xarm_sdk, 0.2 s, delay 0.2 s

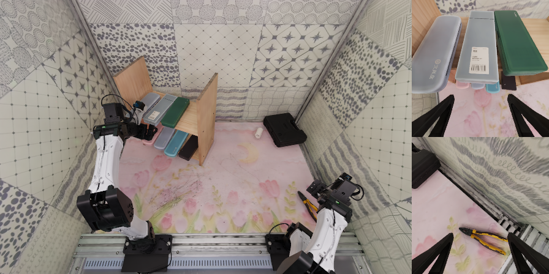R 167 -469 145, 46 -50 -73, -73 -68 0, 92. L 420 330 299, 71 -28 -65, -37 -93 1, 92. Camera -122 63 898, 63 -1 -78, 0 -100 1
right.set_servo_cartesian([167.5, -469.3, 144.8, -180.0, -43.0, -47.3])
right.set_gripper_position(850)
left.set_servo_cartesian([419.9, 329.7, 298.8, 179.5, -49.4, -21.1])
left.set_gripper_position(850)

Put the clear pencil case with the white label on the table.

right.set_servo_cartesian([150.8, -485.4, 152.0, -180.2, -40.7, -50.3])
left.set_servo_cartesian([427.1, 335.6, 329.1, 180.1, -49.5, -24.8])
